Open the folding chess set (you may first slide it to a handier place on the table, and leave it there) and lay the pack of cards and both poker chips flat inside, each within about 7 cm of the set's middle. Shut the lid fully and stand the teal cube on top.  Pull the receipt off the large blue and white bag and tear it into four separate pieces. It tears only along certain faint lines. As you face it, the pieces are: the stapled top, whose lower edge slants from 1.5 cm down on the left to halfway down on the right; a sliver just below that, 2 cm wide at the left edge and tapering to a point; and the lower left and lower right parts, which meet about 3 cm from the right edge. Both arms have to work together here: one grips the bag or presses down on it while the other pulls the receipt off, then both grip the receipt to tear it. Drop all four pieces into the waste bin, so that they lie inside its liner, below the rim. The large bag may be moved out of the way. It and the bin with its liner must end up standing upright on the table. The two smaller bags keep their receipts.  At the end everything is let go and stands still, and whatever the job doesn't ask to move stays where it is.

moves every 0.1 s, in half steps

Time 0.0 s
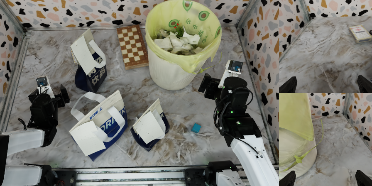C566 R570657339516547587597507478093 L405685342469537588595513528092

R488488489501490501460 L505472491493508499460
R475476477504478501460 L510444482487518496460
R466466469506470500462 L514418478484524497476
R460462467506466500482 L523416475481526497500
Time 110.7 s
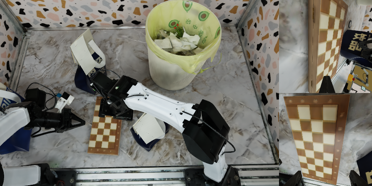C566 R474684311477597500597523494074 L444689305580559509559420507000

R506506500
R503504500
R501504501
hold
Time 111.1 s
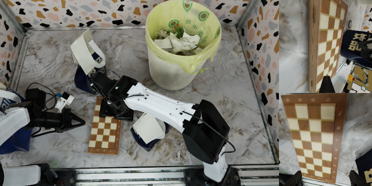C566 R474684311478597500597522494074 L444689305580559509559420507000

hold
hold
hold
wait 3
R494524513508502500500 L501518525
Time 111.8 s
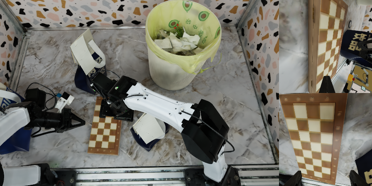C566 R474685311478598499597522494074 L444690306580559508559420508000

R489550525514504499500 L503538548
R489550525514504499500 L504536547
R487550523513504501500 L506540551
R484536521513504504500 L509538551507500501500
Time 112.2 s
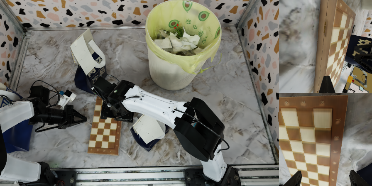C566 R474693313480598502598520494074 L444696312580559507559420510000

R485522516512504505500 L508536545507500501500
R488528513509504502500 L510538531507500501500
R489530509506502503500 L511536518507500501500
R491528508506502503500 L511532512
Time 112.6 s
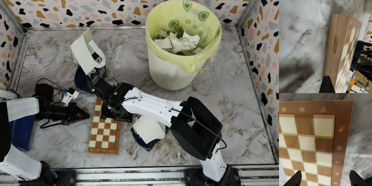C566 R473697314479598504598521494074 L445702316580559509559420509000

R493518505 L509524502
R492506506506502503500 L505512497
R492502506506502503500 L514506494
R493502505 L522506490
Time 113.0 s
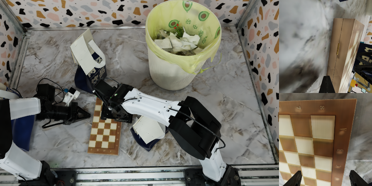C566 R473698314478598505597522494074 L445703317580559509559419509000

R495502503 L528506487499502499500
R497502503 L526502491
L521500495
L521498495
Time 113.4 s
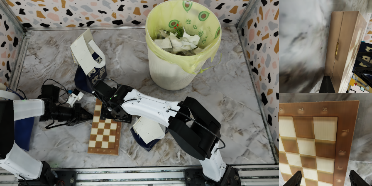C566 R472699314478597506597522494074 L448704316580559507559419509000

L521496495
L522494496504500498500
L518494495
L512494495
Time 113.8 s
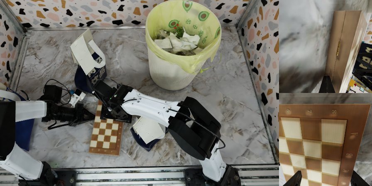C566 R472699315478597507597522493074 L451704316580559508558419510000

L510494495
L508494497
L508494497
L510494495
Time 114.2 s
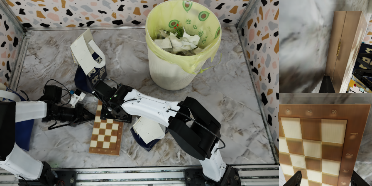C566 R473699315479597507597522493074 L451704316580559508558419510000

L508494497
L507494495
R496498499 L505496497
R496498499 L504496498
